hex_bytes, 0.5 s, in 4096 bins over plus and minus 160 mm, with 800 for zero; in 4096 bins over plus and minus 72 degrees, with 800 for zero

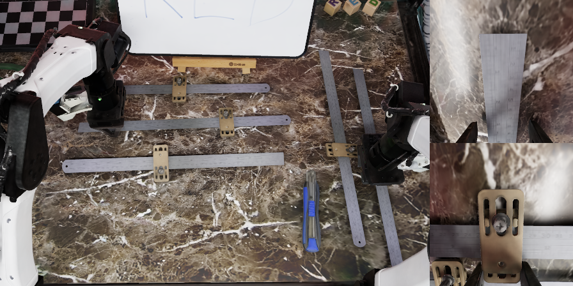R 336 816 269, -1 100 -1, 4 -1 -100, 31. L -207 822 380, 1 99 -16, -4 16 99, 48. Camera 839, 2 93 38, 100 -2 0

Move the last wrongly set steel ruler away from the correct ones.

8037EE7D68108008068828047F98158037FD802FFF
